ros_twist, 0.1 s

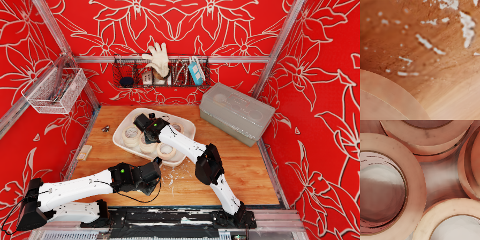R 360 78 157, 50 9 -86, 21 -98 2, 51. L 130 83 121, 31 -19 -93, -56 -83 -2, 24. Camera -133 -54 880, 65 0 -76, 0 -100 0

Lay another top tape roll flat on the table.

right_twist: {linear: {x: 0.105, y: 0.041, z: -0.094}, angular: {x: 0.00, y: 0.00, z: 0.00}}
right_gripper: {position: 0.050}
left_twist: {linear: {x: 0.000, y: 0.000, z: 0.000}, angular: {x: 0.00, y: 0.00, z: 0.00}}
left_gripper: {position: 0.011}
